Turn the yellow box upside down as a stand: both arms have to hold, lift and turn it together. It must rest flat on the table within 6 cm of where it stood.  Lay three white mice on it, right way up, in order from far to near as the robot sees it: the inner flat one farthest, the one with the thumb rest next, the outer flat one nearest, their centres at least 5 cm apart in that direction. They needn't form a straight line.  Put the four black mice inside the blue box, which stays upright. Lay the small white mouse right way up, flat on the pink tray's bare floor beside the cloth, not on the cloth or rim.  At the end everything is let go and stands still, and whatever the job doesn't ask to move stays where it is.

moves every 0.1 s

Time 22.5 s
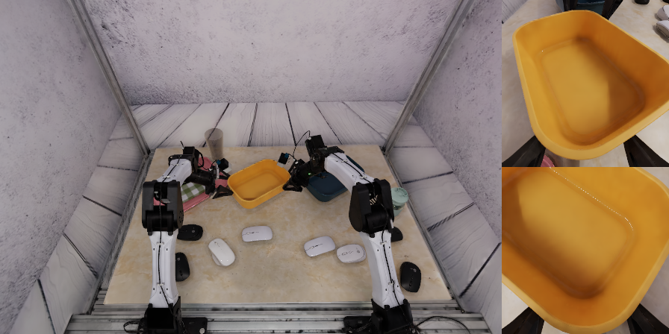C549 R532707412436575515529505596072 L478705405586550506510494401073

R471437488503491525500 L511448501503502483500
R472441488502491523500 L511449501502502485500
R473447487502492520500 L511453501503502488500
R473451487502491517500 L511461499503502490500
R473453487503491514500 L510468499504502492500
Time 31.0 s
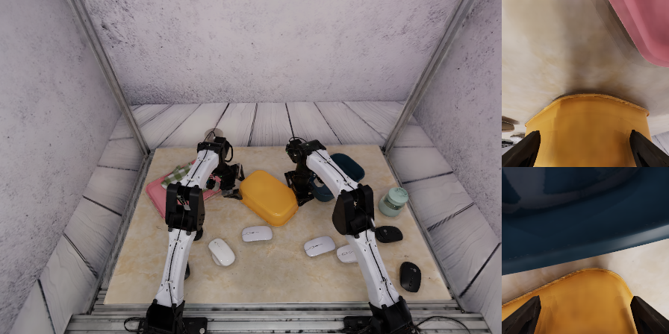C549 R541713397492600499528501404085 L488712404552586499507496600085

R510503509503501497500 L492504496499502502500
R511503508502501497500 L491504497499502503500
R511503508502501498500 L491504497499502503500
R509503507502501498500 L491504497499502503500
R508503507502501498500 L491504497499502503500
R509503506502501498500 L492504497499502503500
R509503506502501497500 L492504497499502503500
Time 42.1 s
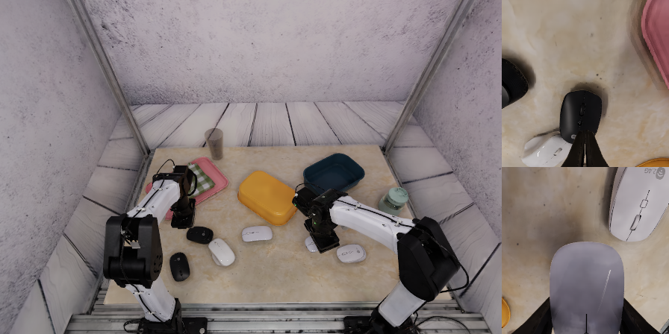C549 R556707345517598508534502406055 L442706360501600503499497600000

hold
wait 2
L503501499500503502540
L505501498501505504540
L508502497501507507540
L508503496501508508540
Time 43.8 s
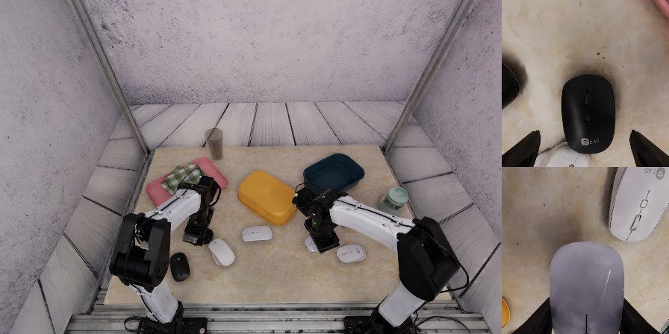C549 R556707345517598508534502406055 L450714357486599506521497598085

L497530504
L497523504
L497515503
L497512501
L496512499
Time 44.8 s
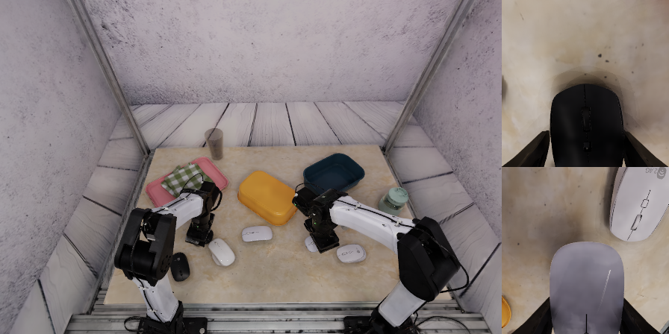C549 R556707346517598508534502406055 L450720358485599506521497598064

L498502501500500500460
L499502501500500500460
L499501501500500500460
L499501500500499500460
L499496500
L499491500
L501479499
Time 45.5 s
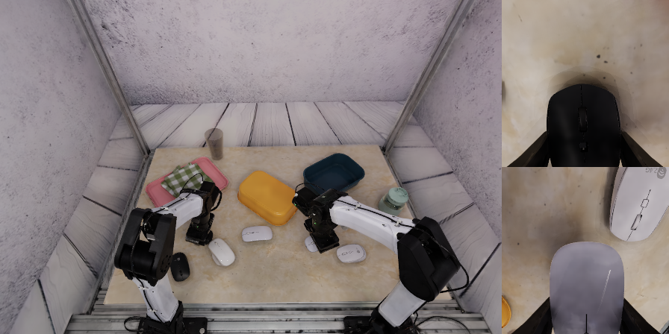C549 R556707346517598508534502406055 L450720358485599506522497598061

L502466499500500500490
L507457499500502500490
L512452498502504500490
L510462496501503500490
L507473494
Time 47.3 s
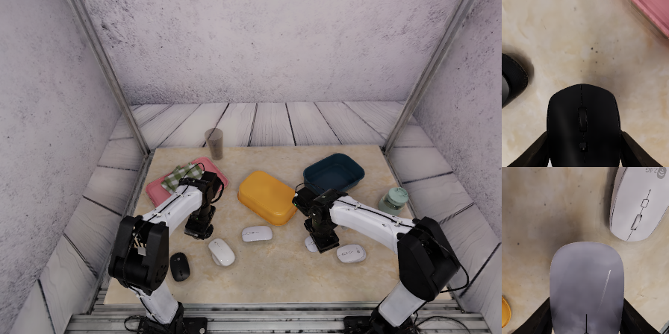C549 R556707346517598508534502406055 L452707357484599507525497597061

R491495509500496500490 L513498497500504500490
R483490518500492500490 L523496493500508500490
R476487525499488499490 L528493489500510500490
R472489528498486498490 L532492486500512500490
R473491526497484497490 L534491484500513500490
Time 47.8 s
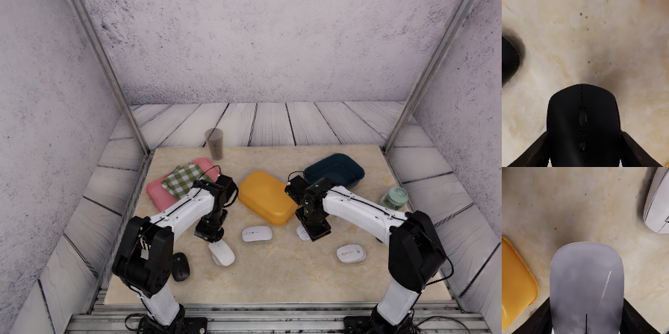C549 R547701355513598513542507410055 L463705354485599509539498592061

R473491525496483497490 L534490482500513499490
R473491525496483496490 L534492481500514499490
R473491525496483496490 L533494480500514500490
R473492524496482496490 L534496479500514500490
R474493523496482495490 L534500480500513499490
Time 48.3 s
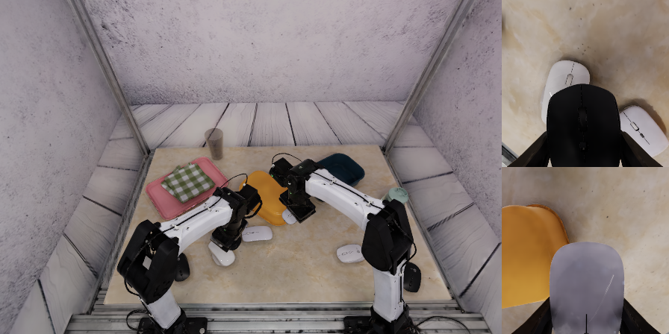C549 R535694368510598517558508419055 L479704346488599512558498581061

R473494523496482495490 L534503480500513499490
R473502524496481495490 L533509481500513500490
R475509524496481494490 L534514482500513500490
R483524520495485494490 L532522484500512500490
R489535516495489494490 L530528486499510500490
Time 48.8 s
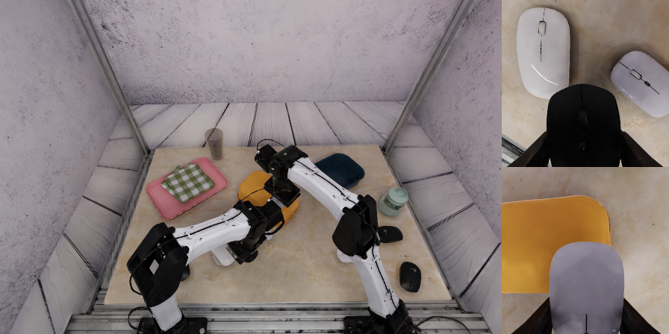C549 R524693380508598519572508431055 L493706337491599515573497568061

R496537509495493495490 L521535490499507500490
R498533509497495496490 L512541493499504500490
R497522508499497498490 L503539496
R497518506 L501534498
R498517504 L502522500
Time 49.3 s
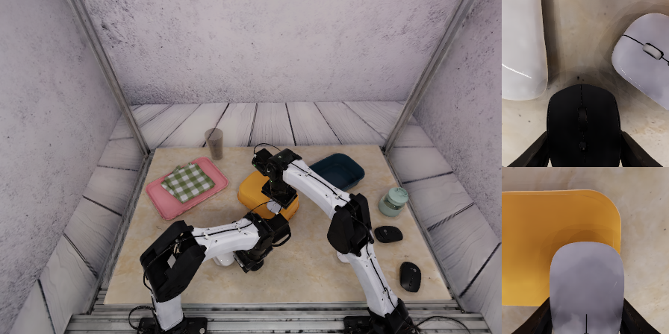C549 R523698381509598518575505435055 L497717335491599515576497564061

R499517504498498498490 L502515499
R499517503498498498490 L500511498
R499517503498499498490 L498511497
R500514503 L497511496
R500508502 L496511496
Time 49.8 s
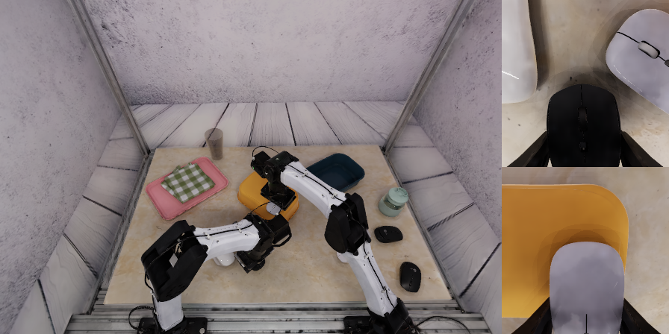C549 R523703381511598516576502435055 L498718336493598516576495564061

R501501502 L496509496
R501498501501500500514 L498506497
R501497501501500500511 L500502499
R501497501501500500510
R501498500
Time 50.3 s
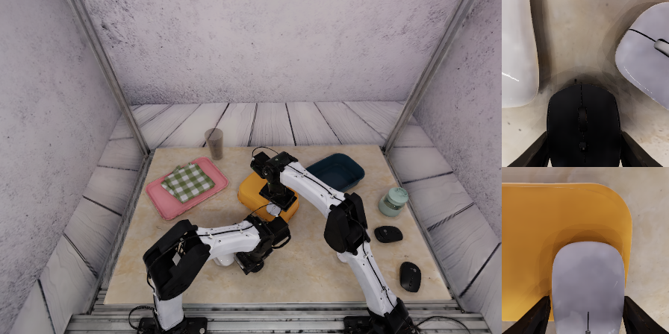C549 R522703382511598516577502436066 L497720335492599515576497564061

R501498500
R501498500
R501498500 L500500500500500500514
R501498500 L500500500500500500511
R501498500 L499500500500500500510
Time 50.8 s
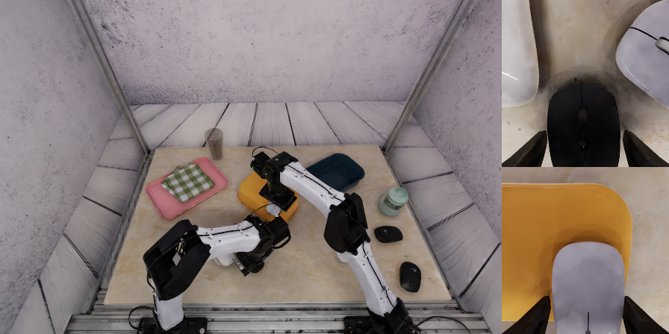C549 R522703382510598516577502436066 L497720335492599514576497564072

R501498500
R501498500
R501498500
R501498500
R501498500
R500497500 L501493500
R500496501 L501487501
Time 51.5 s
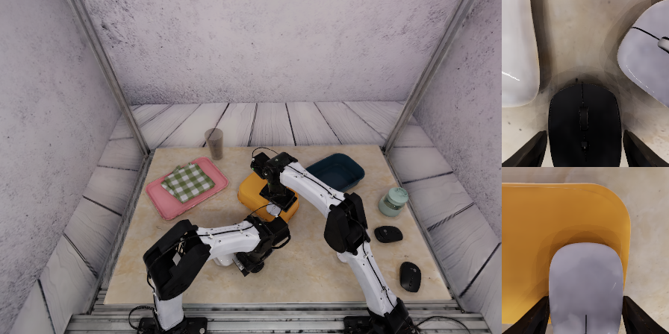C549 R523704381511598515577501436066 L497720335491599514576497565072

R500490498 L501474501
R500484496 L502461502
R501473491502500502500 L494455503501502499506
R502462487503500502500 L483454502500503499506
R497459479503495503509 L468464499499505500508
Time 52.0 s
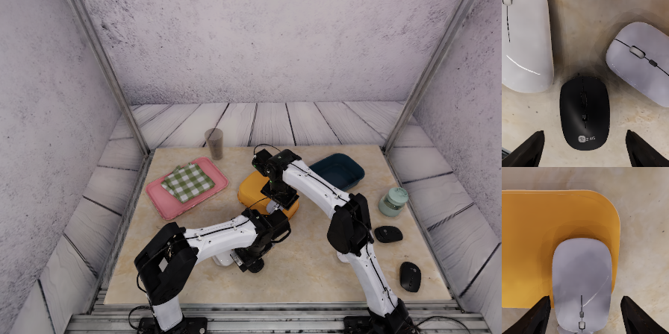C549 R524697380509598518576505436067 L495709335493599515577496564078

R494463472501490502509 L459473500498506501505
R487481467499482500509 L455484498498508501506
R481496466497477498500 L453492494497509502500
R478509468497474498506 L455497494498510501500
R476513472497472499500 L457497496498511500500
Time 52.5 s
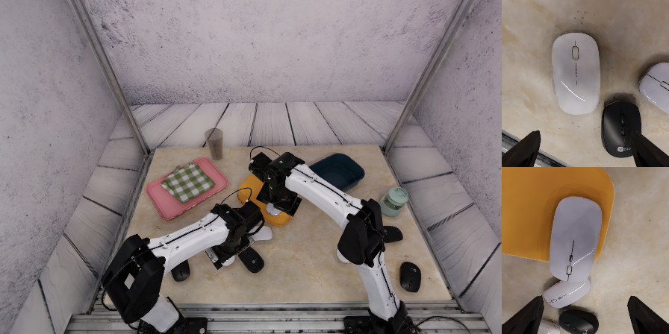C549 R520691369507598519589502454080 L477705335492599512579499561085

R475512474498472501506 L458498498499511499500
R473509476499471503500 L460498500500512499500
R471509476500471503500 L461499500501513499500
R470510475500471503500 L463499501502513499500
R469511475499471503500 L463499501503513499500
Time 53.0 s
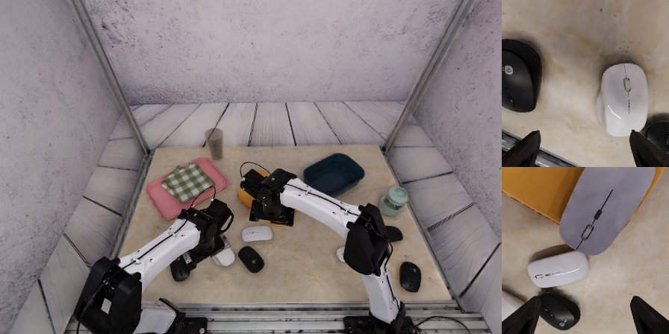C549 R514696359504598519599499486084 L459706334493599511583500556085

R470511474499471504500 L463499500503513499500
R472511474499471504500 L462500498503514499500
R472510474499471504500 L462500497504514500500
R471509474499471504500 L465501496504515500500
R471510473499471504500 L468500496504515501500
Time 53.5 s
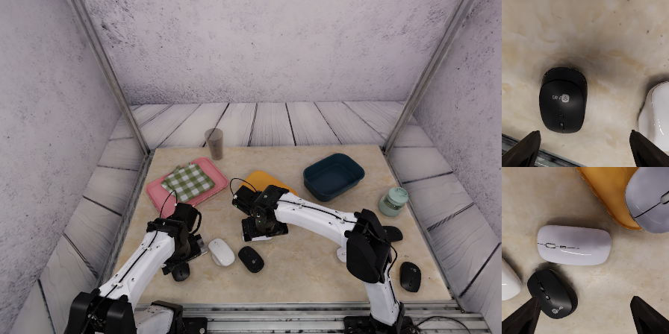C549 R507701349498598519598498520084 L442708331494599512587499549085

R473511472499471503500 L475500497504514501500
R475509473499473503500 L481499498504513501500
R478506479499478504500 L489498501504511501500
R480504481499481504500 L495497503504509501500
R482503484498484504500 L499497505504506500500
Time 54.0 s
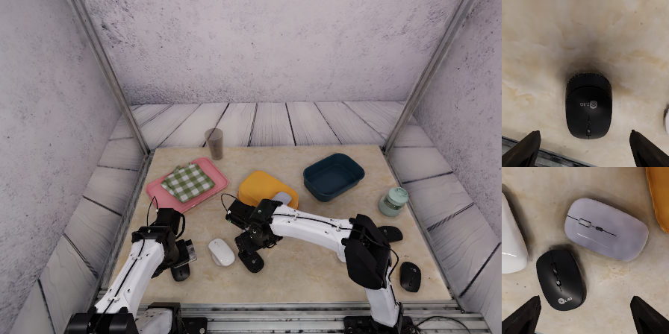C549 R502705342494598517588497546084 L435709328495599514591499541085

R483503484498486504500 L500497506504504500500
R485503484498487504500 L500496506504503500500
R487503484498489504500 L500496506504502500500
R487502485498489504500 L500496505504502500500
R486501485498490504500 L500497504503501500500
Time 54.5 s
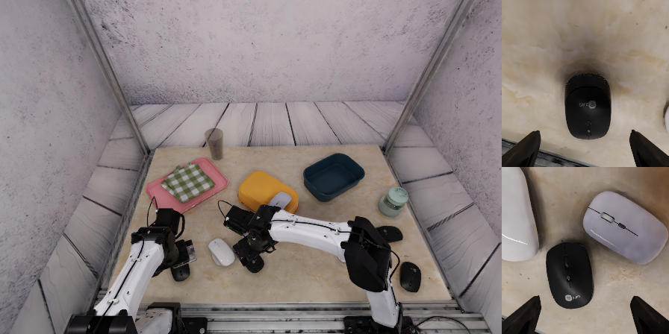C549 R500707338492598517582497557084 L435708329495599515592499539085

R486501486498490504500 L500498503
R487501487498492503500 L499500502
R489500490497494503500
R491499492497496503500
R491499493497497504500
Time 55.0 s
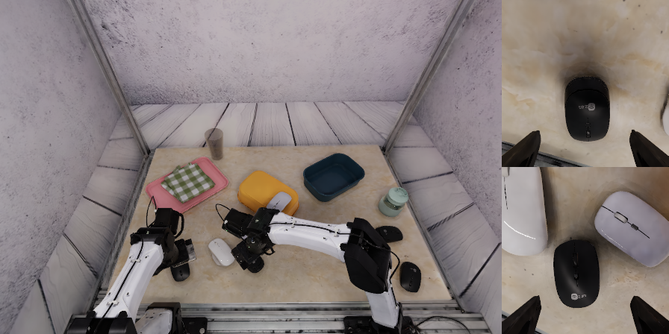C549 R498707337491598516578497562084 L435708329495598517592498538085

R491500493497498504500
R491499493497498504500
R493499494498498503500
R495500495
R497500497
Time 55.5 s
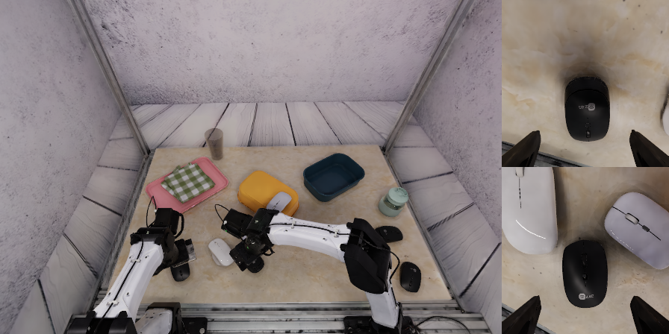C549 R496707335487598514577501564084 L435708329495598517592498538085

R499500498
hold
hold
hold
hold
R500505502500498499500 L501505501
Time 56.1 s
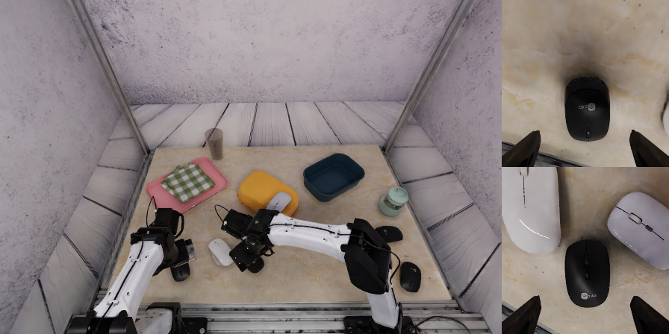C549 R496707335487598514577501564084 L435708329495598517592498538085

R500510503500496499500 L501510501500498500500
R500520503500496499500 L501520501
R500530503500497499500 L501526502
R500534503 L501527504
R498535504 L501525507503497500500
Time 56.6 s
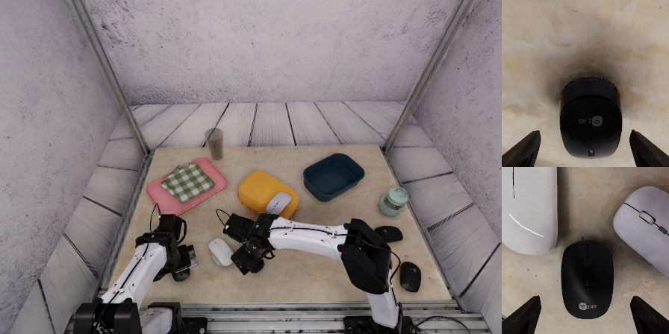C549 R497712335486598514574501567084 L435717328495599513592500539085

R497530504 L500517509504497500500
R497527504 L500510509504498500500
R499521503 L500503508504498500500
R500518502 L500501505503499500500
R502517501498500497500 L500500503
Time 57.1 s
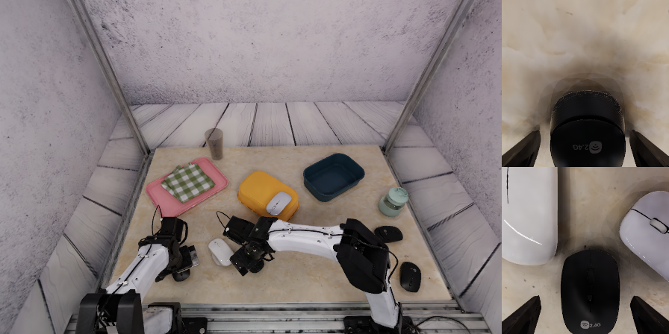C549 R495715335484597515574502568084 L435721330495599516592498540085

R503517501498500497500
R504517501498500496500
R503515500498500497500
R503510500499500498460 L501500500500499500460
R501503501499500499460 L500500500500499500460
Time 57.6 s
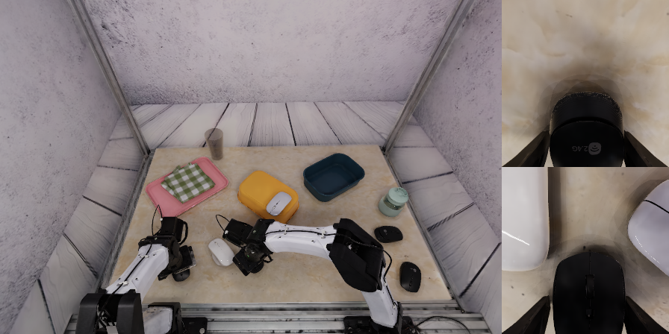C549 R496720335487598514573500568064 L435721330495599516592498540064

R500499502500500500460 L500500500500499500460
R500499502500501500460 L500500500500499500460
R500499502500501500460 L500500499500499500460
R500499502500501500460 L500500499500500500460
R500494501 L500495500
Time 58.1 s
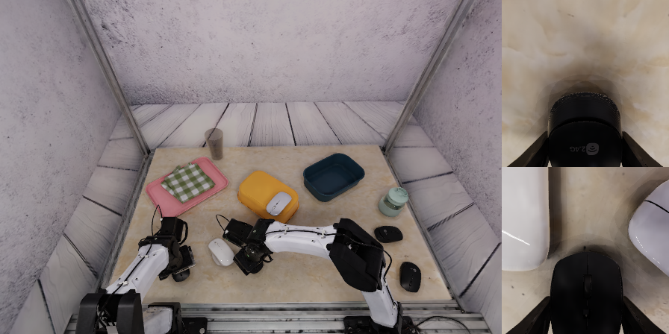C549 R496720335487598513573501568061 L435721330495599516591498541061

R500489501 L500490500
R501477502 L501477501
R501464504 L502464502
R504458509501503501490 L504458504502503500490
R508455512501504501490 L506459501501505500490
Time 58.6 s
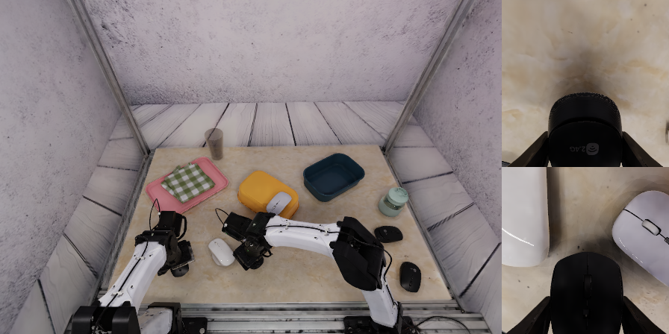C549 R496714337488599513575500566061 L436712331495598519592497540061

R508463508501503501490 L505475496498504500490
R506471503 L503486495497503500490
R502477498 L501493496
R500479498502500503490 L501494498
R498479499502500504490 L501493502
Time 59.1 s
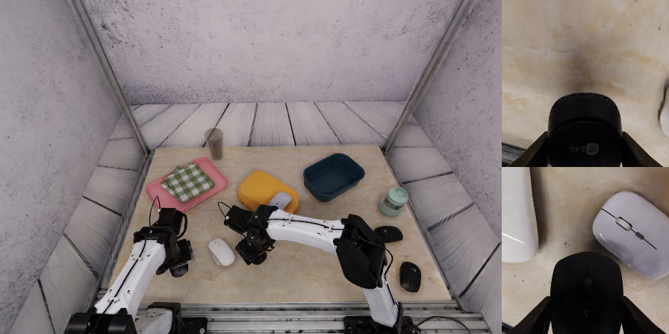C549 R499711339491599511576500565061 L437709329495599516592498539061

R497479499503500504490 L501493503
R496480500503500504490 L501494504
R497486500502500503490 L501496502
R498494501
hold
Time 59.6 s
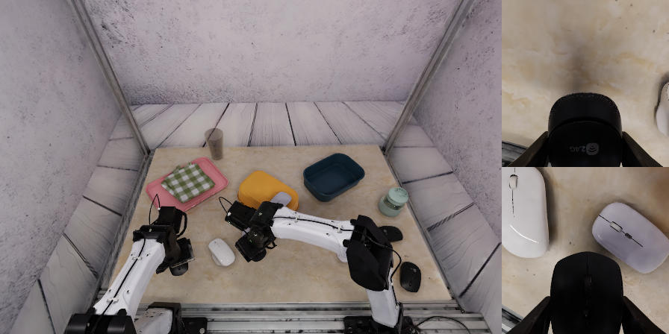C549 R498705339487598514576501565061 L437707330496599516592498538061

R500503500
R500503500
R500503500
R500503500
R500503500
R500503500
R500503500
R500503500
R500503500
R500503500
R500502500
R500502500
R500502500
R500502500
R500502500
R501496500
R501490500
R508482508 L507499504500499500490
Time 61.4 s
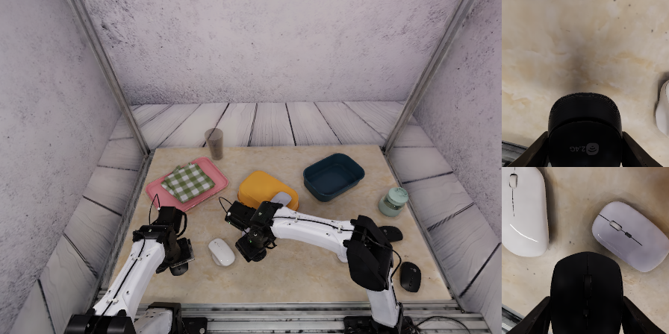C549 R498704339487598514576501564061 L437707330496599517593498537061

R514474516 L515499507500498499490
R522474524500501499490 L522498510499496499490
R529474530 L524500510498493499490
R533475530499501500490 L529500511498490499490
R534476527 L532500511498489499490
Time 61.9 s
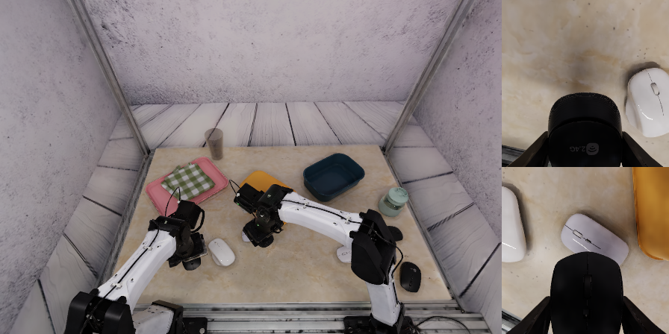C549 R506699350490598514579499561061 L449706334499599515594496535061

R533474525500499501490 L535499511498488500490
R532472523 L535500510498487501490
R531470523501498503490 L535501507499486501490
R532470523501498504490 L534502505499486502490
R532472523500498504490 L533502503499486502490
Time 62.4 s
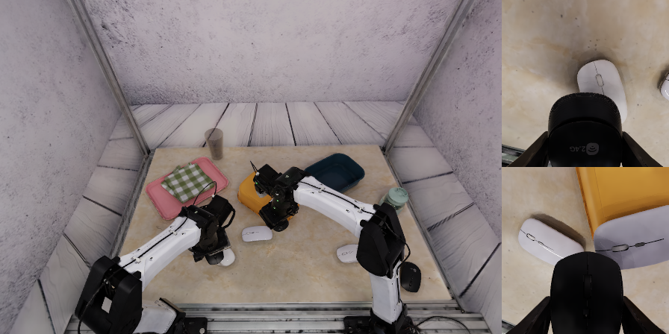C549 R519695362492599515581498558061 L467704337500599514591494541061

R533473522500498504490 L534502502499487503490
R532474522501498503490 L533503500499487503490
R532475521501497503490 L533504498498488504490
R531477521501497503490 L531505497498488504490
R531479522500497503490 L531505496499488505490
